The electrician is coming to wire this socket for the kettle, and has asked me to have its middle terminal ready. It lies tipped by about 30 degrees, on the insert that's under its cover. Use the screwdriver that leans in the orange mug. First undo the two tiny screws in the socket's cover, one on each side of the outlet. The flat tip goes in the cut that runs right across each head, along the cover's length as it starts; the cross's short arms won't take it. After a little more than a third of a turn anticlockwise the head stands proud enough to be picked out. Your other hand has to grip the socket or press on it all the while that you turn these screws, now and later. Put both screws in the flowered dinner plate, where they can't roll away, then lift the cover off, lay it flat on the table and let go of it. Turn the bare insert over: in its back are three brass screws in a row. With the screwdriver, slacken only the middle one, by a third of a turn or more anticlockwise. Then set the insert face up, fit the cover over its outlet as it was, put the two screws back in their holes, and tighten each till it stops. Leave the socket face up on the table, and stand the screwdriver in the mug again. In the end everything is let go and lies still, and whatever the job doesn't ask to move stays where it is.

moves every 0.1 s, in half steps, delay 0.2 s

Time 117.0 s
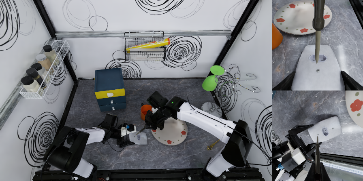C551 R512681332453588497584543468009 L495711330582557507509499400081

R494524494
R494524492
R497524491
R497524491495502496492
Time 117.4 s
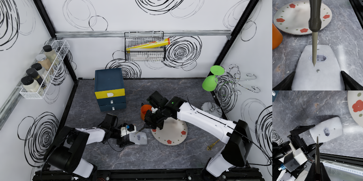C551 R511680332452588498584545468009 L495711330582557507509499400081

R497526491495502496492
R498522493
R499516497
R499510502
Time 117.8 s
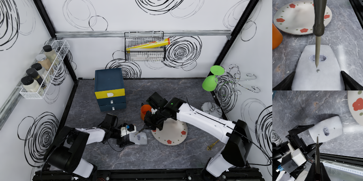C551 R511682331453588497584544467009 L495711330582557507509499400081

R499508502
R500508500
R501504498
hold
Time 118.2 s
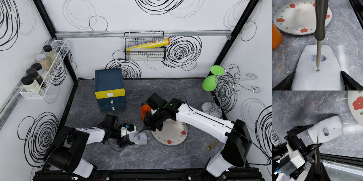C551 R510683331453588497584543466009 L495711330582557507509499400081

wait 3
R502502501
R500506500
R500508500
R497508501
R497506503
R495504503
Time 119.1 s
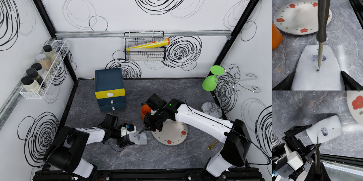C551 R511684331454589496584542466009 L495711330582557507509499400081

R495504503
R496504501
R497504501
hold
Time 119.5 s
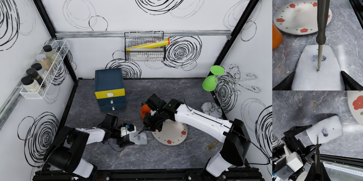C551 R510685331454588496584543466009 L495711330582557507509499400081

hold
hold
R499502502513478500491
R499504502525454502491
R499502502502500501491
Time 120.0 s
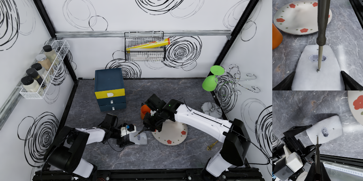C551 R510685331454588496584543467009 L495711330582557507509499400081

R499502502473554499491
R499500504487524500491
R499500504515474501491
R499500504508486501491
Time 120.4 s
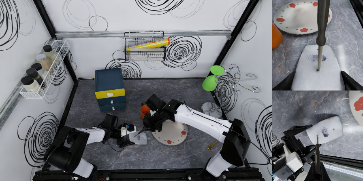C551 R510685331453588497582542462009 L495711330582557507509499400081

R499500504489520501491
R498498506490518499491
R498500506500502500491
R499500504504492499491
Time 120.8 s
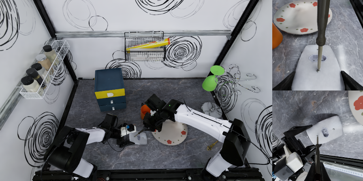C551 R510685331453588497583543465009 L495711330582557507509499400081

R497500501504492499491
R497502501504494499491
R497500501
hold
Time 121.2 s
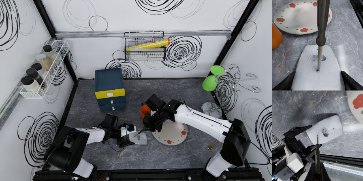C551 R510685331453588497583542464009 L495711330582557507509499400081

hold
R494502500503496497491
R489502501503496492491
R487500500512480489491
R488500498520466490491
R492502497534438492491
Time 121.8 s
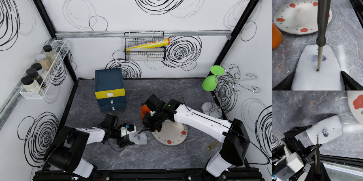C551 R509685331456590497585541467009 L495711330582557507509499400081

R497504497546418496491
R502508501532432504491
R509510505517454512491
R514514509504472518491
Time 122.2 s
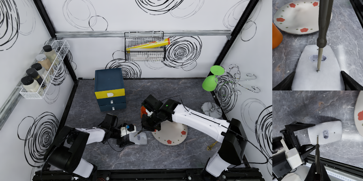C551 R508684331458591499591542501009 L495711330582557507509499400081

R516516510495482521491
R509512503480516515491
R505510497468548508491
R501506496458576501491
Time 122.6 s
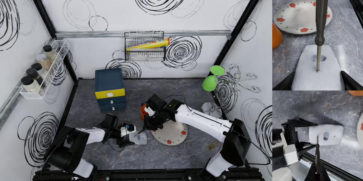C551 R510685332451587496587549509009 L495711330582557507509499400081

R499506496451592496491
R495502496467562491491
R491498497485528487492
R491498497495508490491
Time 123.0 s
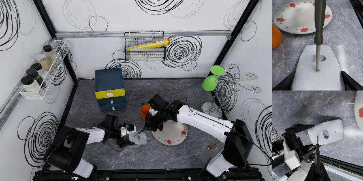C551 R511686332449586497583548470009 L495711330582557507509499400081

R494500498496504492491
R498502499497504497492
hold
hold
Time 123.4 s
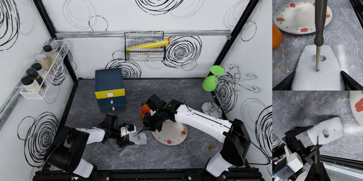C551 R510685331452588497584544468009 L495711330582557507509499400081

R501496498
R505490497
R509486499
R511482499
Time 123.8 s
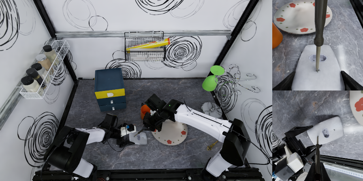C551 R510685331453588497584544467009 L495711330582557507509499400081

R512474502
R516466503
R513470504 L495502503
R509474503 L496504501
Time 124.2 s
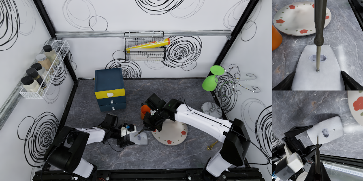C551 R510684331454589496584542467009 L496710330583556506508500400081

R509480505 L496504501
R508480507 L496504501
R506480506 L496504501
R506480508 L496504499
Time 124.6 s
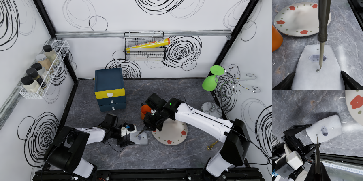C551 R511683330455589495585541466009 L496710330583556507508500400081

R504482508 L498504499
R503484503
R500486500 L497502503
R501488498 L497502503
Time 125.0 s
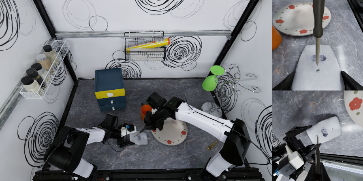C551 R512682332455589496584541465009 L496711330583556506508499400081

R499488497
R499490497
R500494500
hold
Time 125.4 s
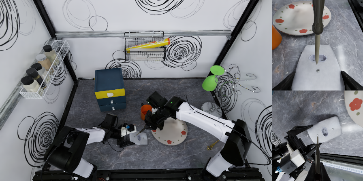C551 R512681331454589496584542466009 L496711330582556506508499400081

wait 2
R499504496501500498491
R496506492
R496510492503498499492
R497512495
R495514496
R494518494
R494522494
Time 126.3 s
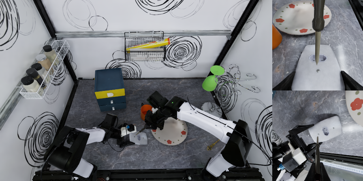C551 R512680332453588497584544467009 L496711330582557506508499400081

R496526494
R497524495
R499522496
R499522496
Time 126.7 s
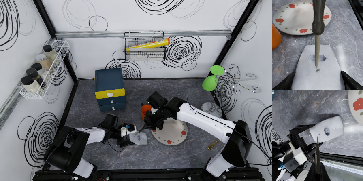C551 R511681331452588497584544468009 L496711330582557506508499400081

R500522494
R500522494
R500518494
R500510500
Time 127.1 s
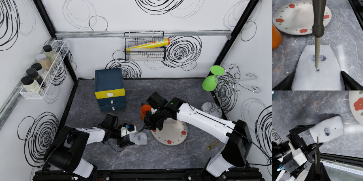C551 R511682331453588497584544468009 L496711330582557506508499400081

R501506503
R501506503
R502506501
hold
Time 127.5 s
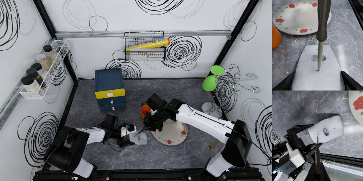C551 R510683331453588497584544468009 L496711330582557506508499400081

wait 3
R499504502
R499506502
R499508502
R497510501
R497510503
R495510503
R495510503
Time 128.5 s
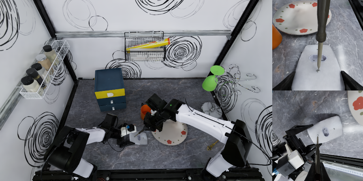C551 R510684331453588497584543468009 L496711330582557506508499400081

R496510501
R498508499
R498506499
R498504499
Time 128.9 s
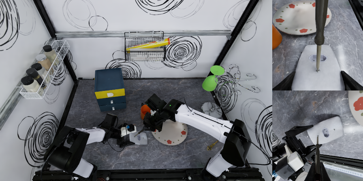C551 R510684331453588497584543468009 L496711330582557506508499400081

R498502499
R498504499
R498504499
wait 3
R503506499499498504492
R504510499499498508492
R508510501507484511491
R510510501513468511491
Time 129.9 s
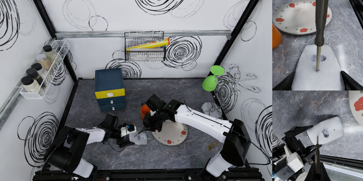C551 R510685331453588498584544468009 L495711330582557506508499400081

R505508504527442507491
R501506503539422504492
R494502498533438496492
R489498494525458489492
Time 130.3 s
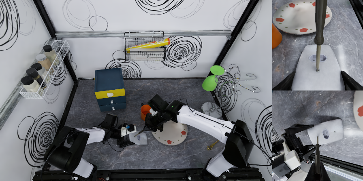C551 R511686331450586497586550489009 L495711330582557506509499400081

R485496493516480482491
R482494490515490480491
R487498496495518484491
R494500500476546490492
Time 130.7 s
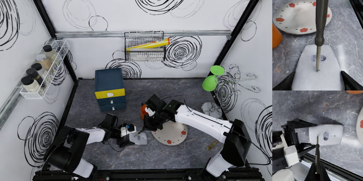C551 R509685331456590499589544507009 L495711330582557507509499400081

R499504504461570497492
R503504505453582501492
R507506504468554506492
R510506501482522511492
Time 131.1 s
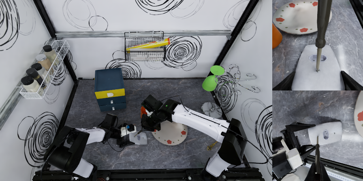C551 R508684331459591500590541486009 L495711330582557507509499400081

R508506501492504510491
R506504500496500507491
R503504499
R504502499
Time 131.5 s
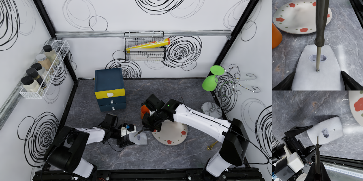C551 R509685331455589498585542468009 L495711330582557507509499400081

R504502499
R504502499
R503502499
hold
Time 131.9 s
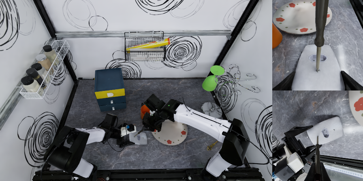C551 R510685331454589498585543468009 L495711330582557507509499400081

hold
hold
hold
hold
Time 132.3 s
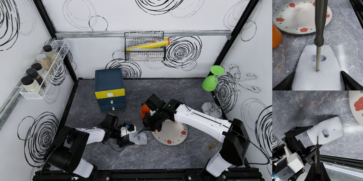C551 R510685331454588497584543467009 L495711330582557507509499400081

R503506497501498503491
R505508497500498506491
R506510500509480510491
R506510502518460510491
R501508503534430507491
R497506503547406503491
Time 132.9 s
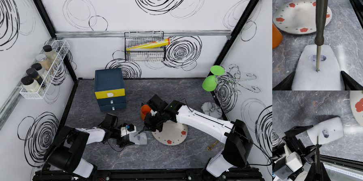C551 R511686331450587497583547471009 L495711330582557507509499400081

R490500499542424495491
R485498493530452487491
R483496488521478482491
R480494485518490479491
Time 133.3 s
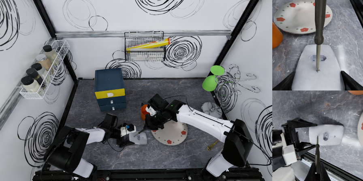C551 R511686332450586496586550510009 L495711330582557507509499400081

R484496492493528483491
R488500498468562487491
R495502503449590494491
R499504504442604497491
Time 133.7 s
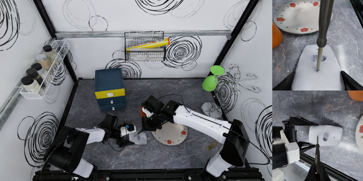C551 R509685330457590500590542514009 L495711330582557507509499400081

R503506503459568503491
R508504501478530509492
R506504500491510508492
R503502497496504505491
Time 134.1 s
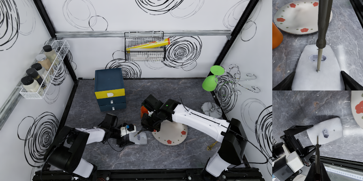C551 R509685331456590498586542471009 L495711330582557507509499400081

hold
hold
hold
R500500500511480499491
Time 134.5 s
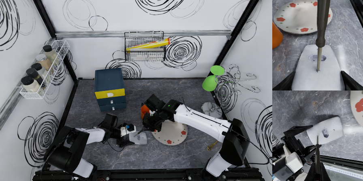C551 R509685331454589497585543470009 L495711330582557507509499400081

R498502499523456499491
R498502499534434501491
R498502499540422501491
R498502499544416500491
R498502499546414501491
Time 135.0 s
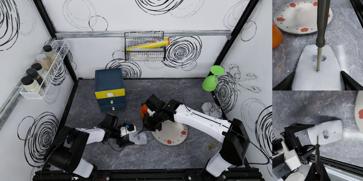C551 R509685331454589497589546494009 L495711330582557507509499400081

R498502499546412501491
R498500499546410501491
R496500499546410501491
R496500499546410501491
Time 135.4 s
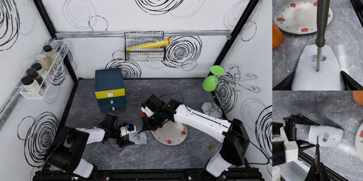C551 R509685331454589498582543538009 L495711330582557507509499400081

R496500499546410501491
R496500499546410501491
R496500499546410501491
R496498499546410501491
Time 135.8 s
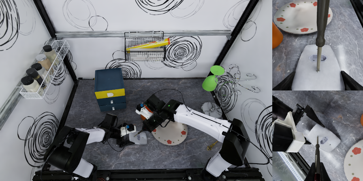C551 R509685331455589498558531575009 L495711330582557507509499400081

R496496499546410501491
R496496499548410501491
R496494499546410501491
R497494497546410501491
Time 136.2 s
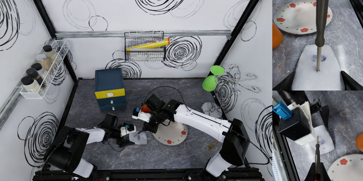C551 R509685331455589498527516595009 L495711330582557507509499400081

R496494499546410501491
R496496499546410501491
R496496499546410501491
R497496497546410501491
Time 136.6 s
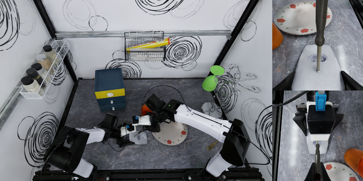C551 R509684331455589499487495599009 L495711330582556507509499400081

R497498497546410501491
R497498497546410501491
R497498497546410501491
R497498497546410501491
